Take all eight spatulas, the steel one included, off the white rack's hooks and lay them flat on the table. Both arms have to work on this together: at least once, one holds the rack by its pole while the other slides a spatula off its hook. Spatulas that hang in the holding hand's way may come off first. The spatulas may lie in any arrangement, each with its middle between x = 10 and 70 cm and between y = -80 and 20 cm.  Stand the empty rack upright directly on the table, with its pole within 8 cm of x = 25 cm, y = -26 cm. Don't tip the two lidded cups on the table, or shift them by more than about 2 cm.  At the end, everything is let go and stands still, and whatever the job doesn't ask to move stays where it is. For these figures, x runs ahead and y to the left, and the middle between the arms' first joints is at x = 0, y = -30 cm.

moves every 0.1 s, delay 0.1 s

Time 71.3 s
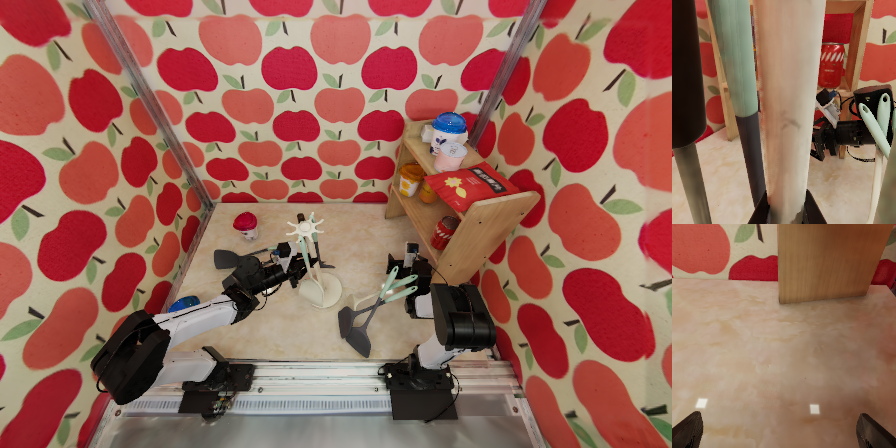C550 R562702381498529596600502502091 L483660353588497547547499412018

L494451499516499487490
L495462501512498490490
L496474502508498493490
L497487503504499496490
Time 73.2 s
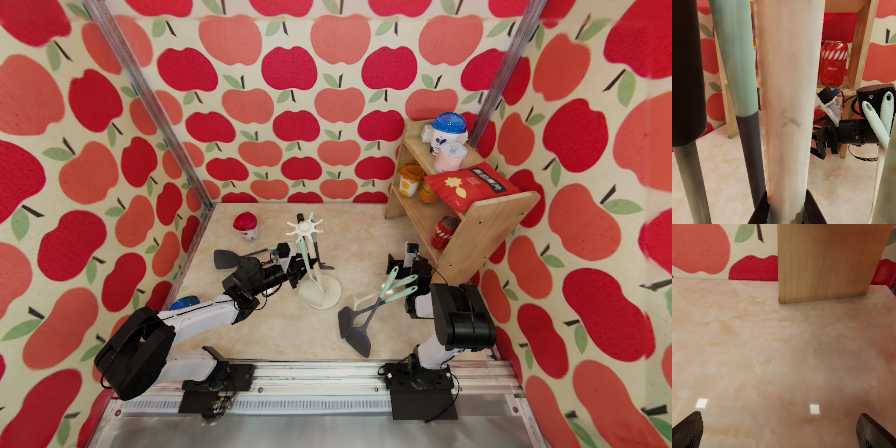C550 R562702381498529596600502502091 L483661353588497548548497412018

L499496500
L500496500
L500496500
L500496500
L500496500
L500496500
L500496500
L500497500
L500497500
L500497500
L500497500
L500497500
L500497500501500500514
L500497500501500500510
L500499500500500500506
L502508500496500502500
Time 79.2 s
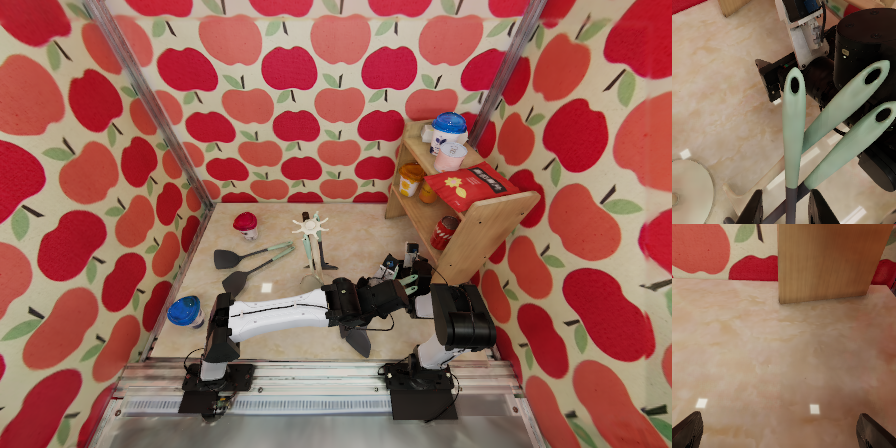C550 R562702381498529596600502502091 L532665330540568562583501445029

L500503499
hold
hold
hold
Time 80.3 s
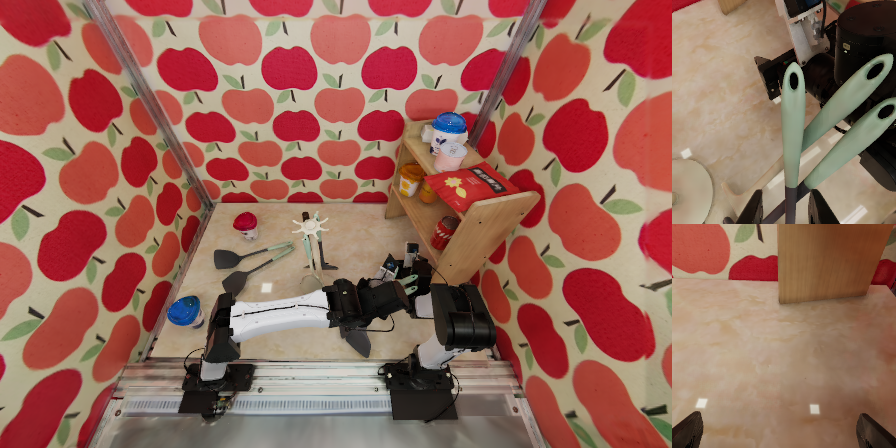C550 R562702381498529596600502502091 L533666330540568562583502444029

L519498522
L519498528
L516502529498502502500
L514506525498503503500
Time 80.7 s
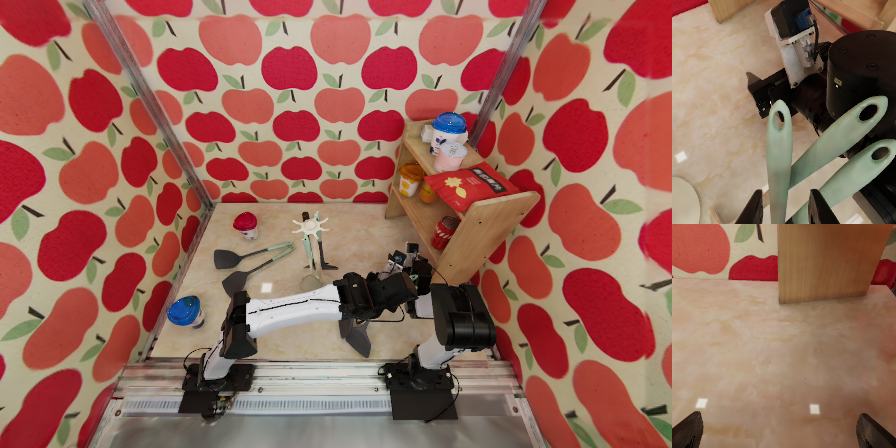C550 R562702381498529596600502502091 L540666336541567562584500445029

L510510519498503504500
L508512515499503503500
L506512512499503503500
L505509512499503502500
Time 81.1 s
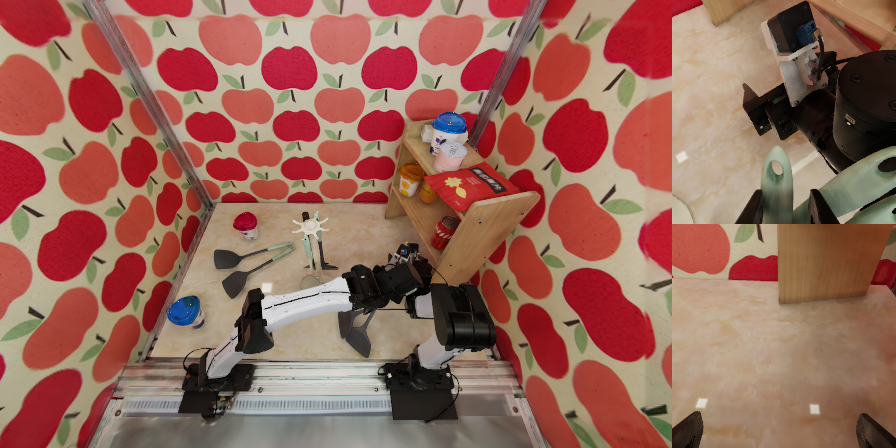C550 R562702381498529596600502502091 L543670342540568561583501445029

L505505511
L504503509
L504500506
L504498504
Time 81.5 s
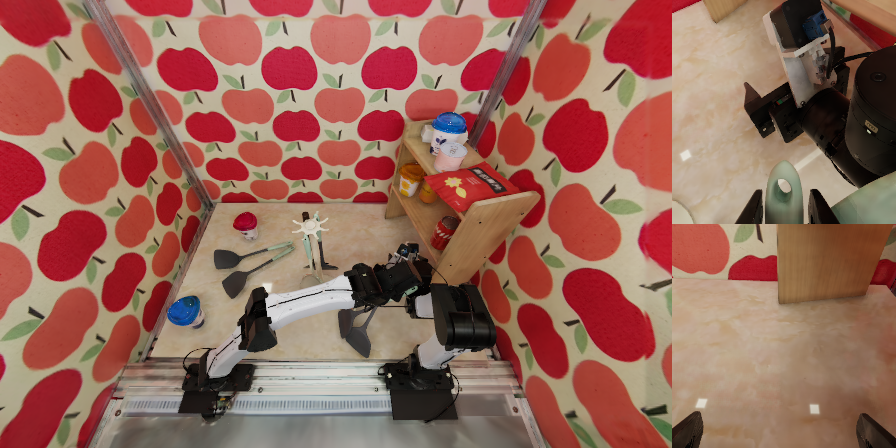C550 R562702381498529596600502502091 L544672344539569561583502445029

L504498504
L504498504
L504498504
L503499503
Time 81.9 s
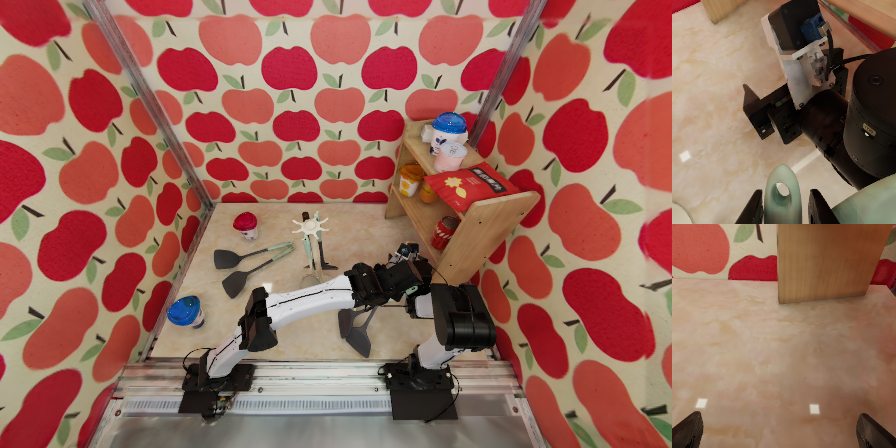C550 R562702381498529596600502502091 L544672344539569561583502444029

hold
hold
hold
hold
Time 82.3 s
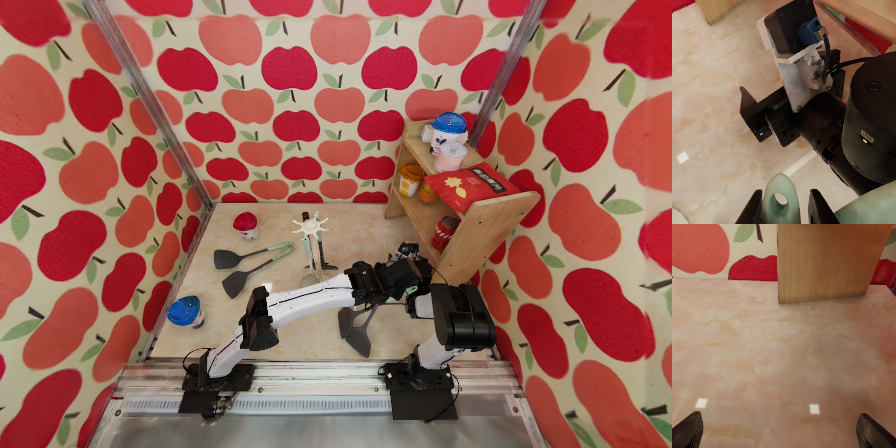C550 R562702381498529596600502502091 L545672345540569560582502443029

hold
L499501501
L499503502
L499503501
L498504501
L497505501500500501471
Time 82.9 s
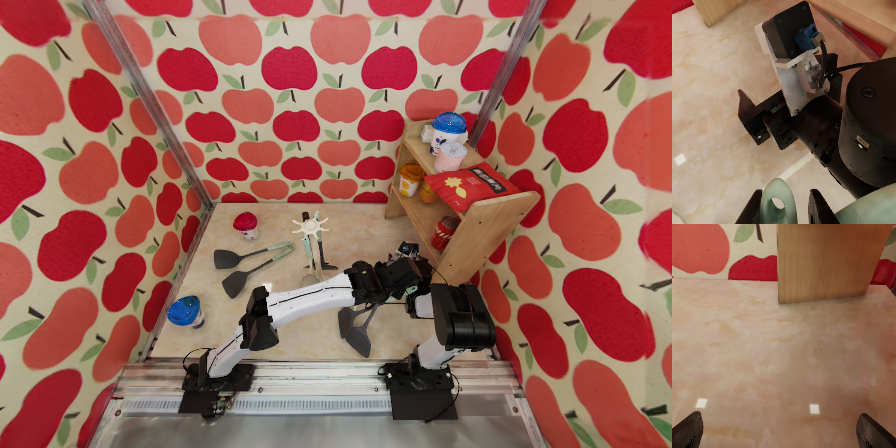C550 R562702381498529596600502502091 L545672345541569560582501443029

L496505500500499501471
L496505500500499501483
L496505500500499501483
L496504500500499501483
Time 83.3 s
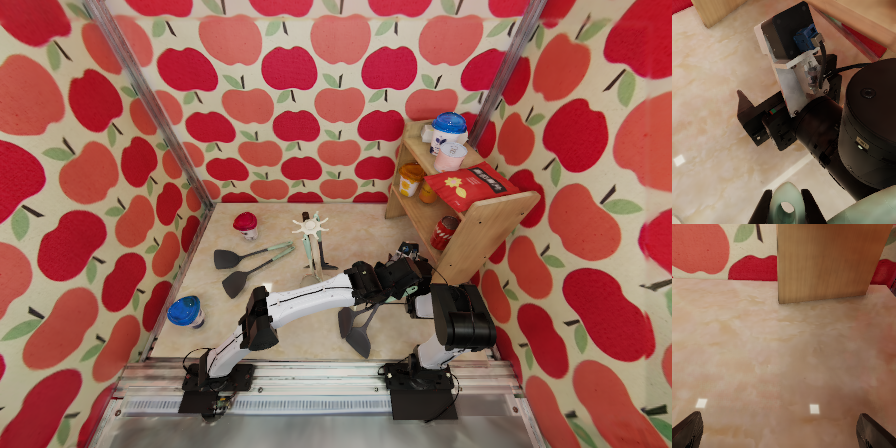C550 R562702381498529596600502502091 L546672345542568560582500442018

L496504500
L496504500
L496503500
L496501500
L497497498500498501490
L497493496500497500490
L496488492500496500490
L496484490500495500490
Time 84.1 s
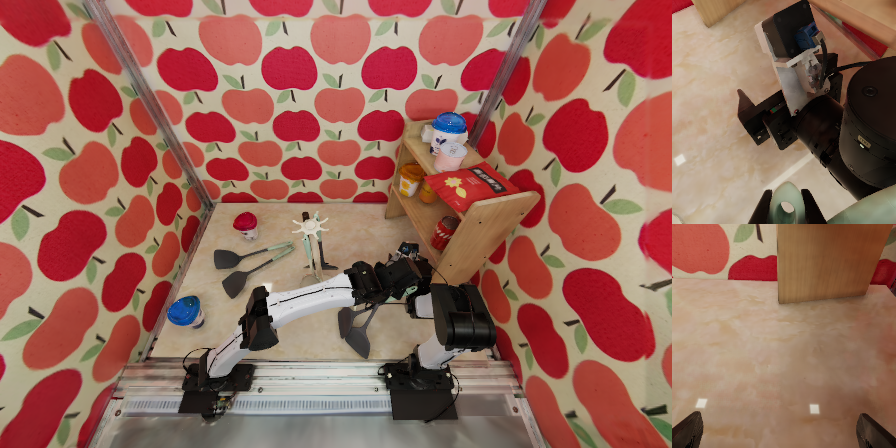C550 R562702381498529596600502502091 L545672345541569560582501443018

L494480487501495500490
L492479483501496500490
L488480479500497501490
L485477479
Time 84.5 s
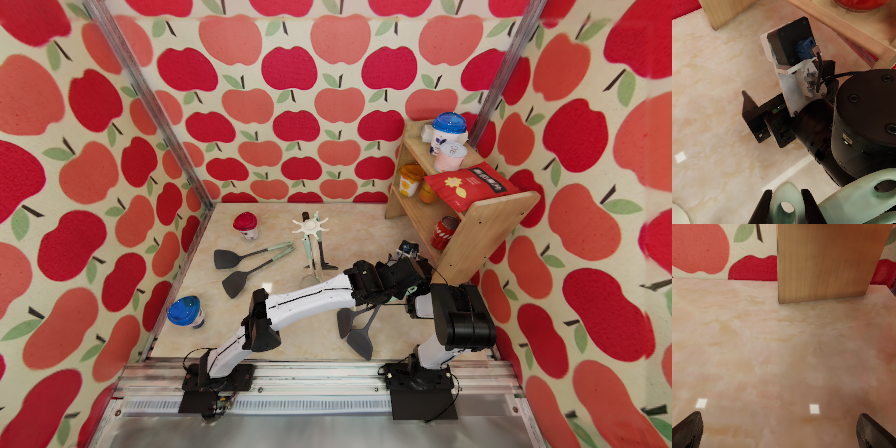C550 R562702381498529596600502502091 L545668343540569561584500445018

L479469480
L474461481501497498490
L466451482502497497490
L460444482502498496490
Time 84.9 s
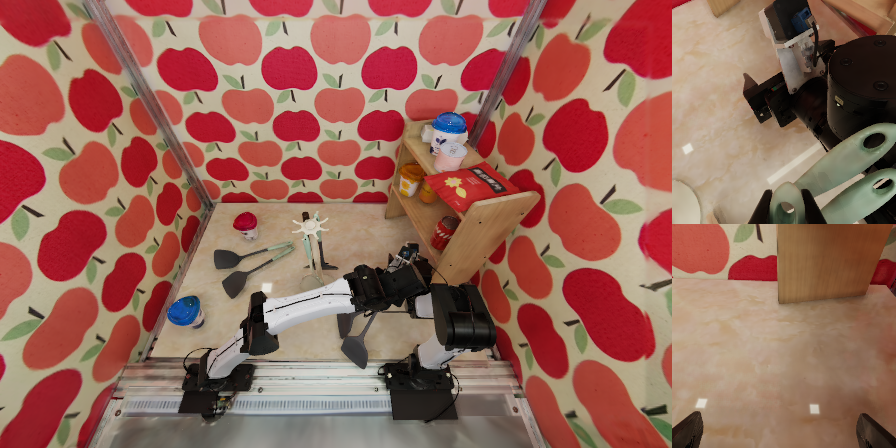C550 R562702381498529596600502502091 L542667338537571560584503445018

L457446483502498496490
L458450483502498497490
L463459485502498498490
L468466486
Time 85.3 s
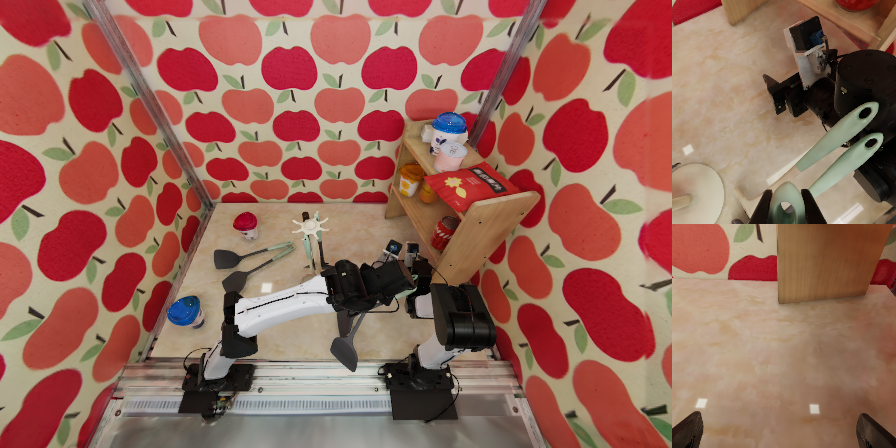C550 R562702381498529596600502502091 L533655334538570561584501445018

L473475489
L478479491
L482482493
L486483493
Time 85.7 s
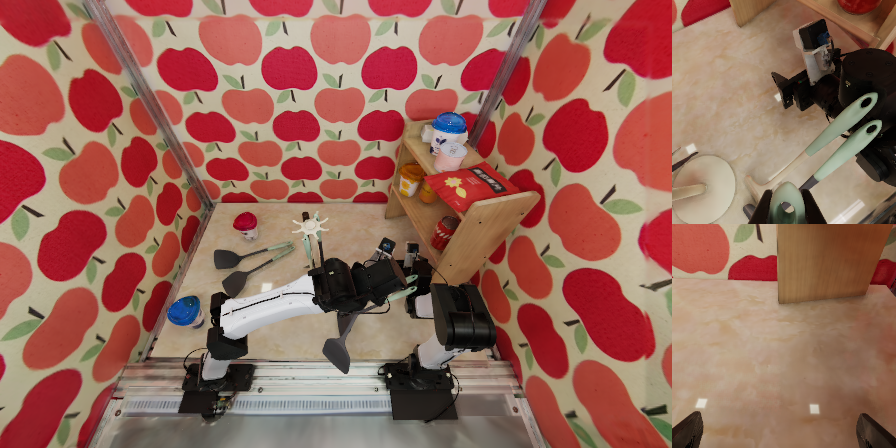C550 R562702381498529596600502502091 L527650332538570561584502446018

L487484494501498498490
L488483494501498497490
L489483494501498497490
L489482494501498497490
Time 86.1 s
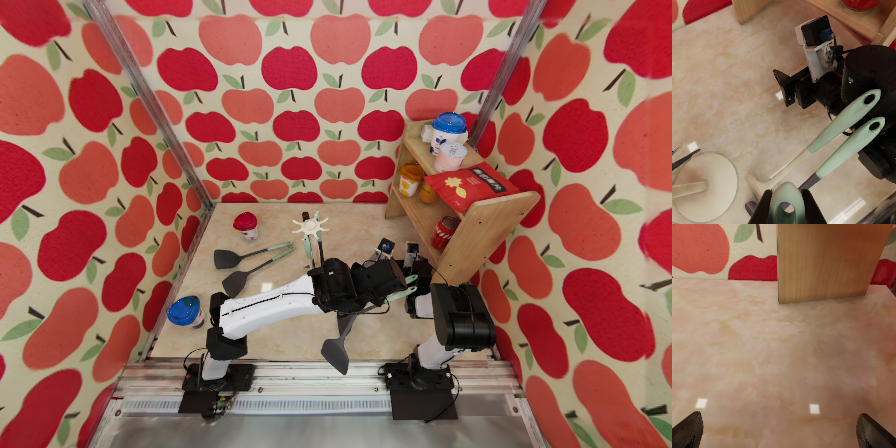C550 R562702381498529596600502502091 L526650332537570561584502446018

L490483495502499497490
L493487498
L497494500
hold
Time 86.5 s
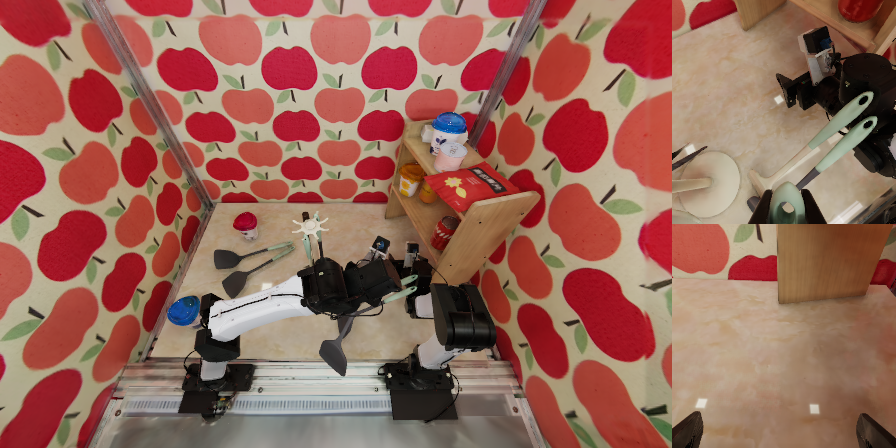C550 R562702381498529596600502502091 L523645330539568562585500447018

L503506501
L503506501
L503505500
L503505500
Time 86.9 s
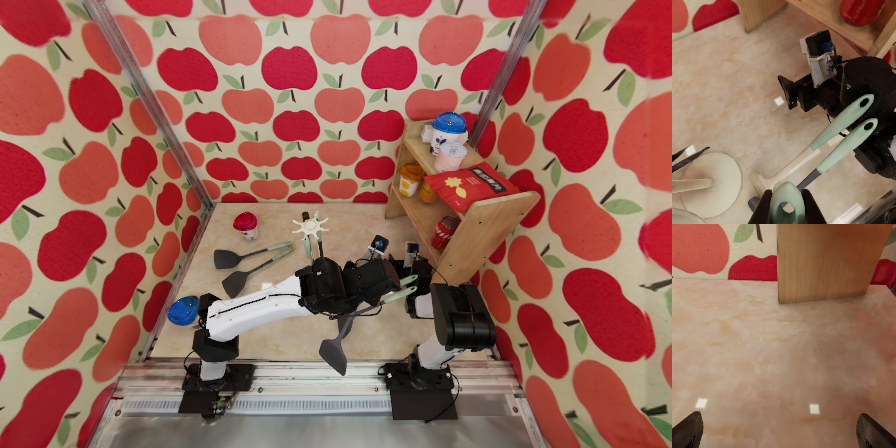C550 R562702381498529596600502502091 L523644330539568563585500447018

L503505500
L503504501
L503503501
L503502500
L503502500
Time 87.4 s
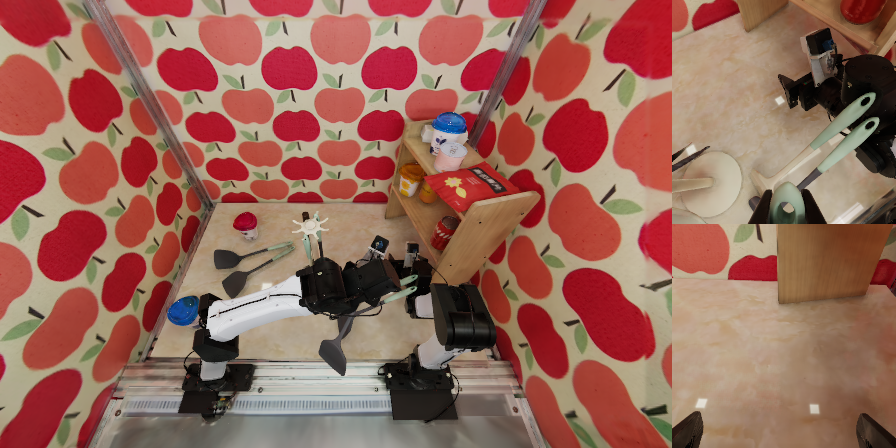C550 R562702381498529596600502502091 L523645330538568563585501447018

L502503500
L502502500
hold
hold
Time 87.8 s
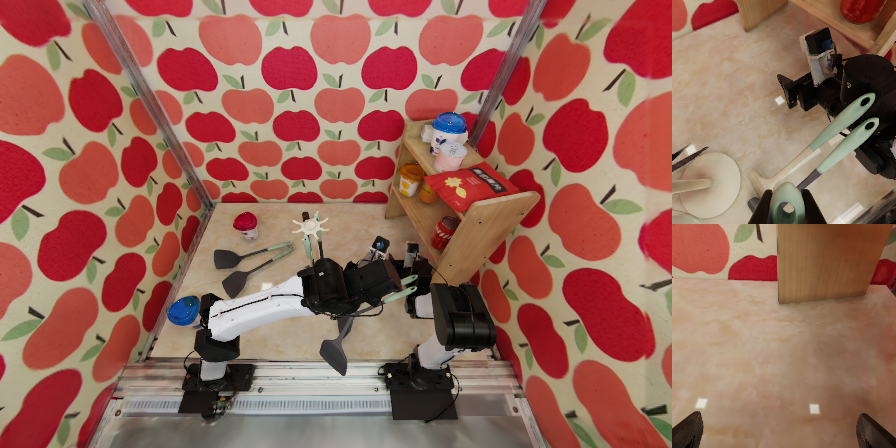C550 R562702381498529596600502502091 L523645330538568563585501447018

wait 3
L497493501500500498490
L494486502500500497490
L485466506500501492490
L476446508501502487490
L460425512502502483490
L446407515504501479490
L435403515506501479490
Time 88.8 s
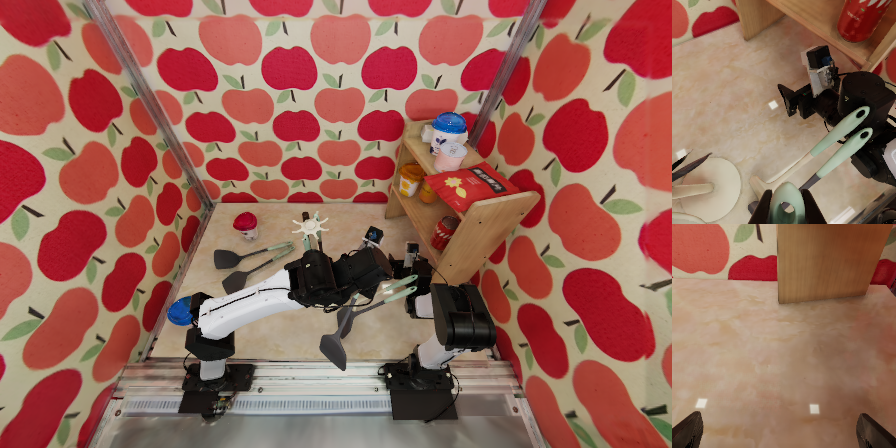C550 R562702381498529596600502502091 L519636333544564562584494447018

L430411514507501481490
L427427514508500486490
L427438514508500489490
L424451517509497494490
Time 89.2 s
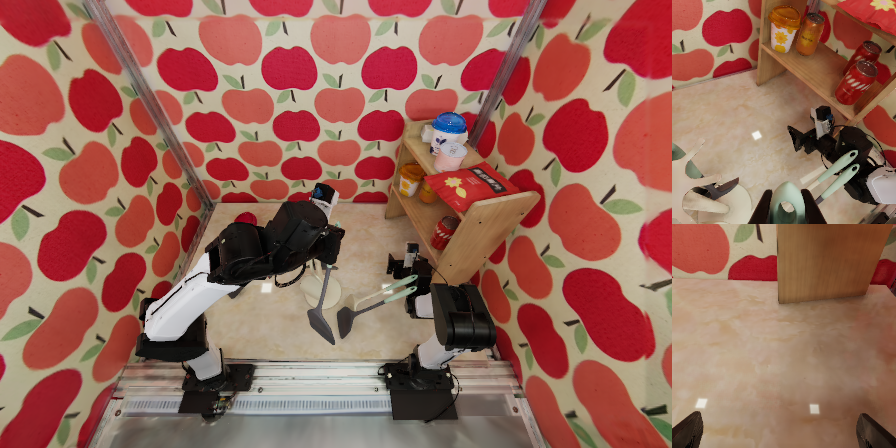C550 R562702381498529596600502502091 L498609340553549569584480449018

L421458519510496497490
L421478526508493504490
L423495532506491510490
L438523539500492517490
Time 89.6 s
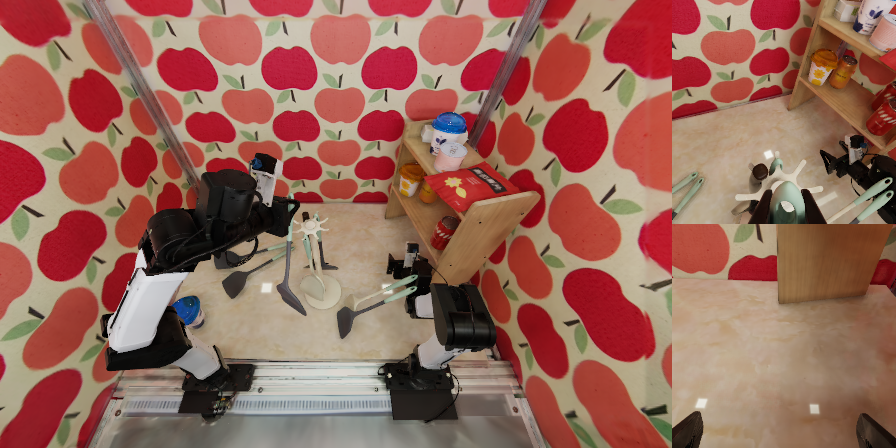C550 R562702381498529596600502502091 L472598351546542579589482458018

L452543544494494521490
L465558544489497521490
L472564543486498520490
L477570541484501518490
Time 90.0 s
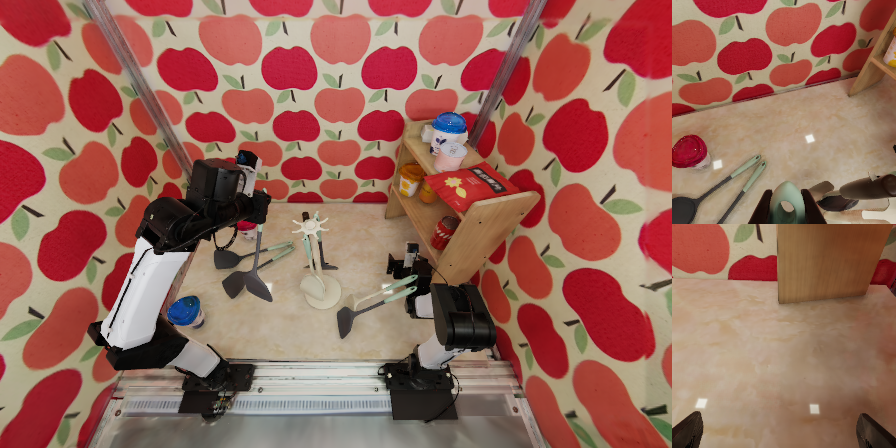C550 R562702381498529596600502502091 L453612366524556579596499471018

L480571539483502516490
L482574534482503514490
L484574529481504512490
L487577522480506510490
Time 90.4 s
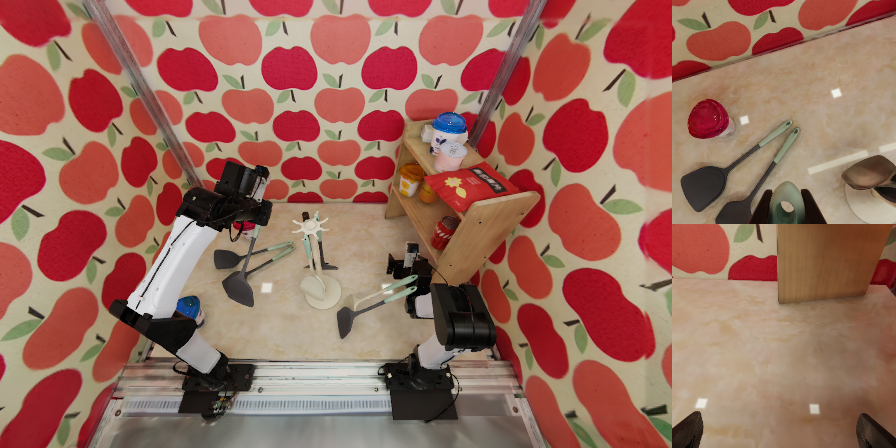C550 R562702381498529596600502502091 L446638379510575565596511473018

L487580518479506509490
L490584510478507508490
L492585505477508506490
L495586496476510505490
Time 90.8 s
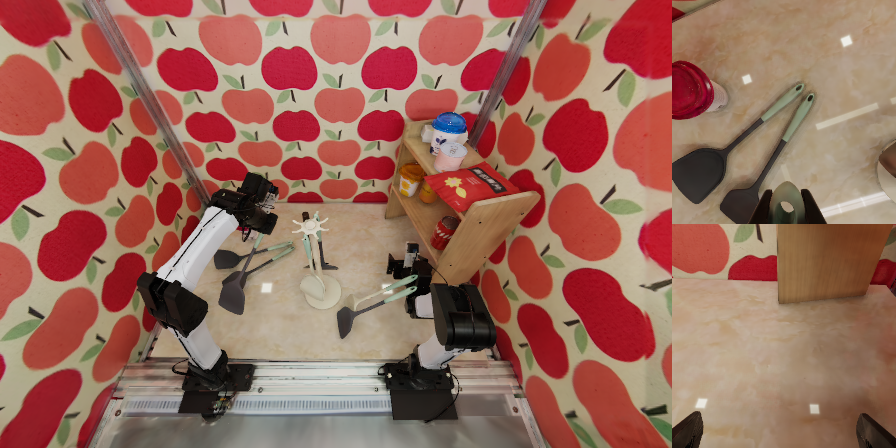C550 R562702381498529596600502502091 L441665385502590544593514466018

L497586490475510504490
L500582482475510502490
L502578477476510501490
L502568476480509500490
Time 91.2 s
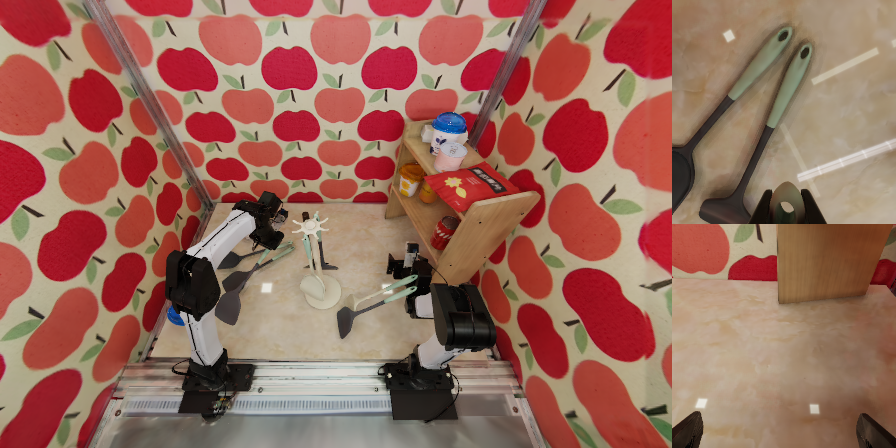C550 R562702381498529596600502502091 L441694383499598519589510456018

L501560478483507500490
L501548484489505499490
L500540488492503499490
L500531490495502498490
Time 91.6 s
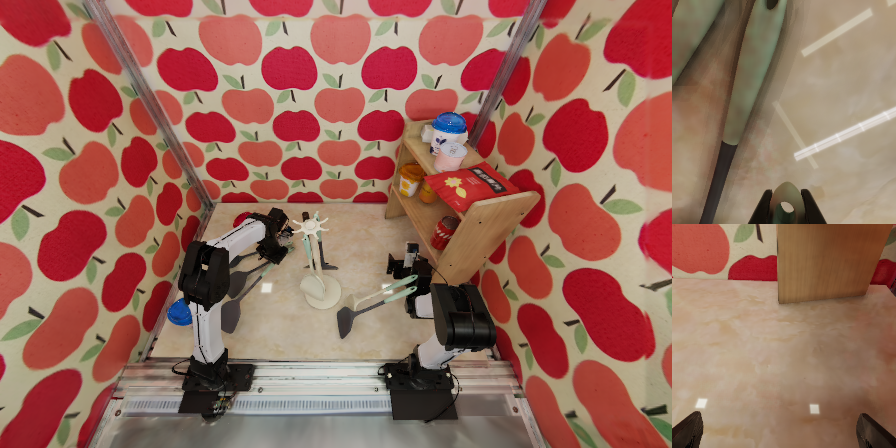C550 R562702381498529596600502502091 L442713379499600506586504449018

L499526492496501498490
L499519492496501499490
L498514492496501499490
L497509490495501500490
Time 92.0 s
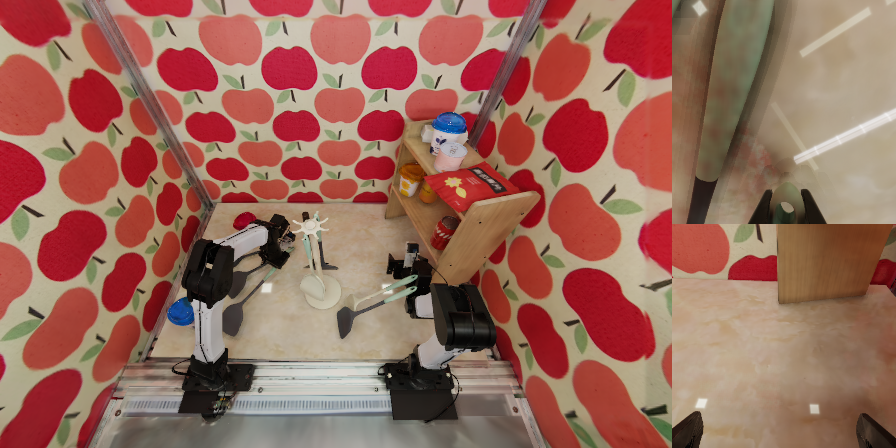C550 R562702381498529596600502502091 L442720380500600506586503449018

L497507488495501500490
L496506487494500500490
L496506486494500500490
L496505485493500500490
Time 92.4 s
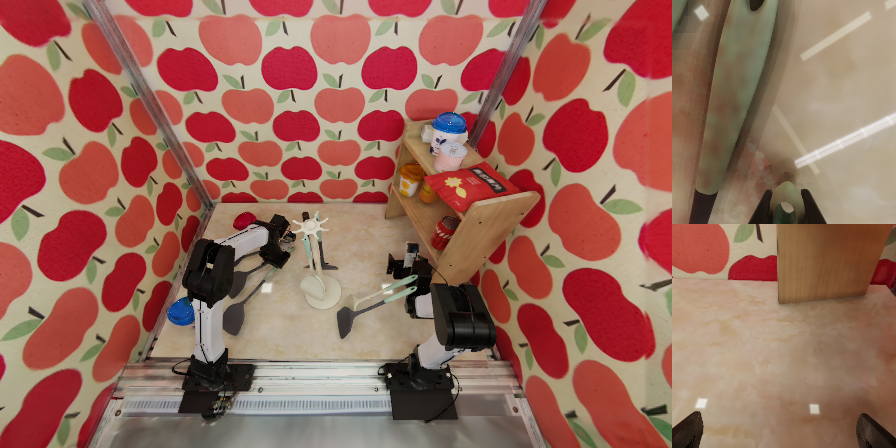C550 R562702381498529596600502502091 L443721381500600508586504448018

L496505485493500500490
L496504487494500500490
L496503489495500501490
L496502493496500501490
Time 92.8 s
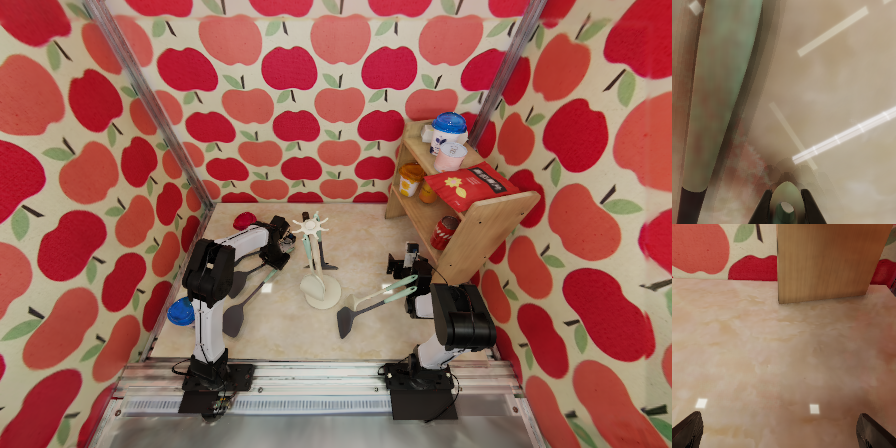C550 R562702381498529596600502502091 L442722379501600504585502448018

L497500497
hold
L500498501
L501498502
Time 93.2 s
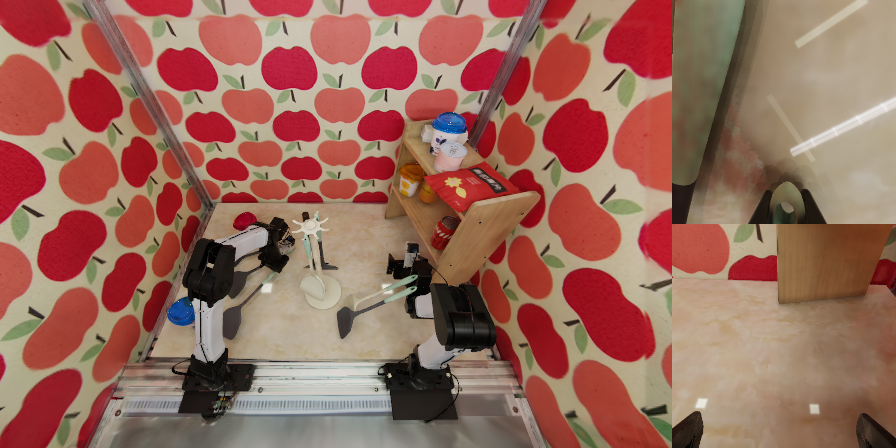C550 R562702381498529596600502502091 L441723377500600501585501448018

L501498503
L501498503
L501498503
L501498503
L501498503
L501498503
L501498502
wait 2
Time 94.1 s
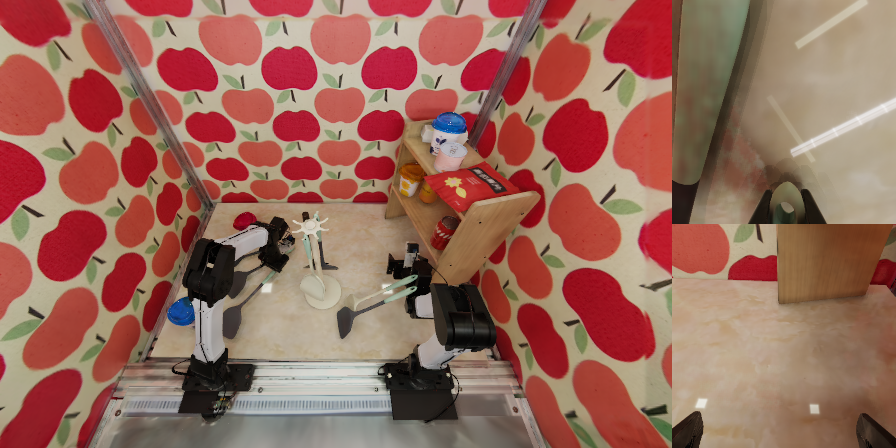C550 R562702381498529596600502502091 L441722377500600501586501448018

hold
L501500501501500500514
L501500501501500500514
L501500501501500500512
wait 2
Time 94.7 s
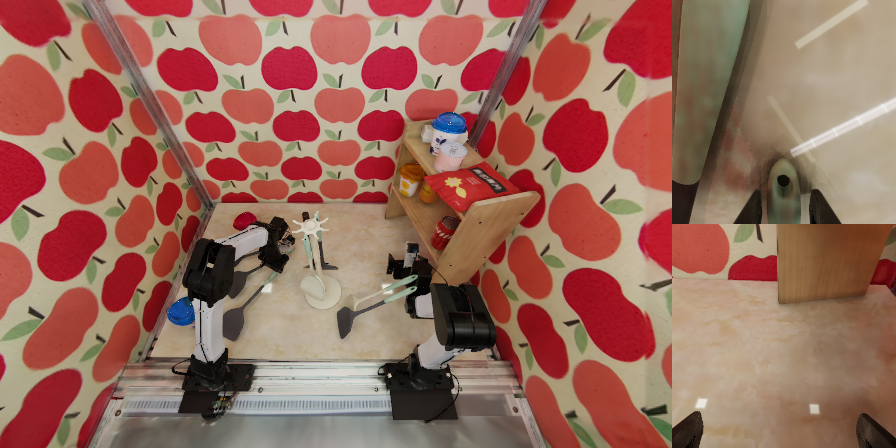C550 R562702381498529596600502502091 L441722377500600501586501448030

hold
L501499500
L501498500
L500483501
L500469501
L498446511507499498500
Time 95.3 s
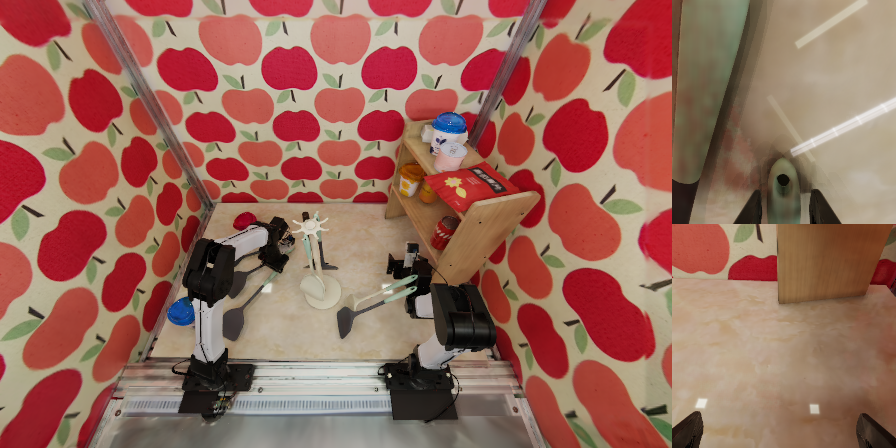C550 R562702381498529596600502502091 L441722377500600501586501448030

L496429520514497496500
L493414528522496495500
L490409533527495494500
L490408532529495494500
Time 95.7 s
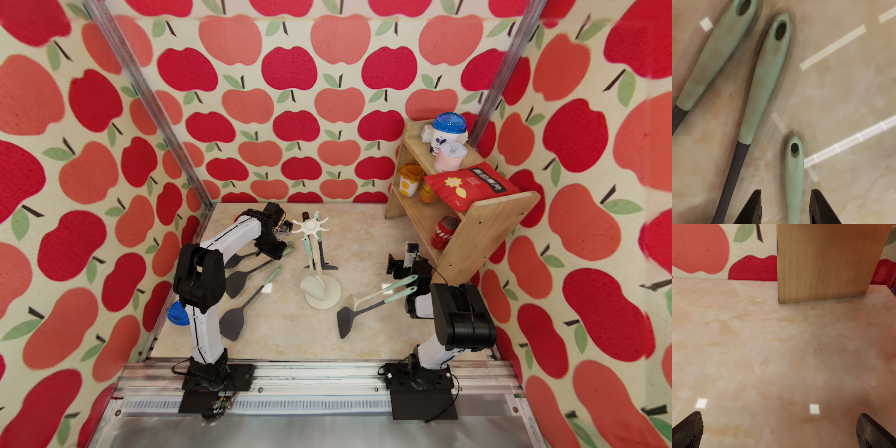C550 R562702381498529596600502502091 L442702384504599516586504450030

L493409529529495494500
L499407524530497494500
L503404521532498493500
L509401515533499492500
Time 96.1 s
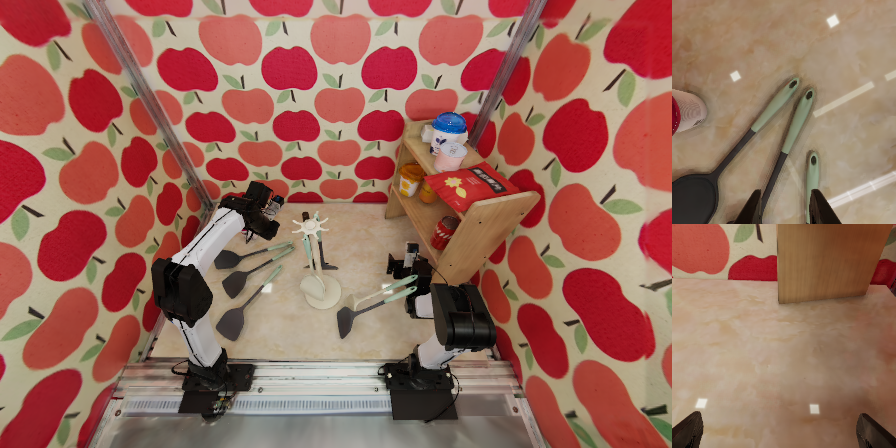C550 R562702381498529596600502502091 L441675391509590542588512455030

L515398511533500491500
L524398505533503489500
L530399499532505488500
L536403491530507487500
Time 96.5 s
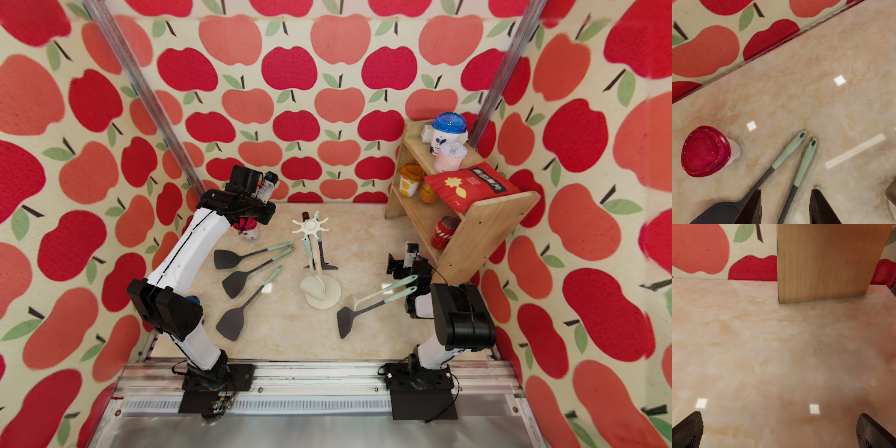C550 R562702381498529596600502502091 L445647393517573566588518457030

L539403486530508486500
L545407479528510485500
L548411474527511484500
L554417468524513483500
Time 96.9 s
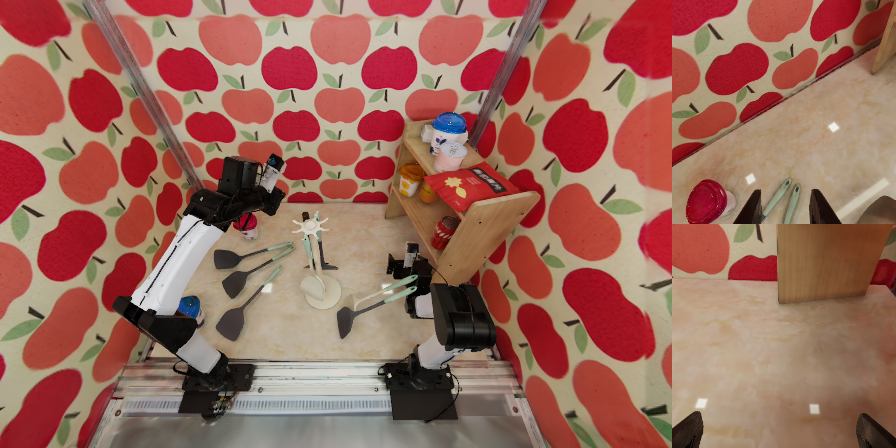C550 R562702381498529596600502502091 L459623387533552579585520451030

L557424464522515483500
L562435460518517483500
L564443457516518484500
L567458454512519485500
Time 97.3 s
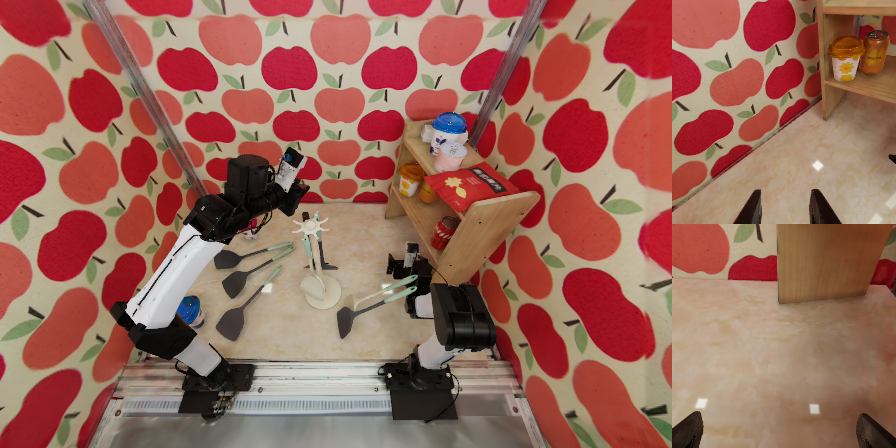C550 R562702381498529596600502502091 L480607374554535577576519438030

L569469454508520487500
L569488456504520490500
L570504459501519494500
L569523462497518498500
